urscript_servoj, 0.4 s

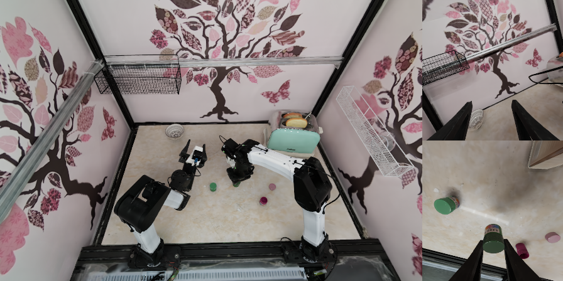R joints 41 114 91 -65 -2 19, 288 -48 88, -1 5 -100, 36 -93 -5, 34. L joints -28 99 27 89 -14 26, 385 135 246, 93 -25 28, -13 -92 -37, 61. Camera -125 74 890, 64 -1 -77, -2 -100 -1
servoj([0.7111, 1.9907, 1.5948, -1.1425, -0.0409, 0.3397]) # right
rq_move(159) # right
servoj([-0.4858, 1.7292, 0.4636, 1.5577, -0.2483, 0.4505]) # left
rq_move(83) # left

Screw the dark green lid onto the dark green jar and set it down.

servoj([0.7533, 2.0944, 1.6271, -1.1063, -0.0020, 0.2934]) # right
rq_move(200) # right
servoj([-0.3831, 1.7886, 0.4875, 1.5611, -0.1895, 0.4315]) # left
rq_move(80) # left
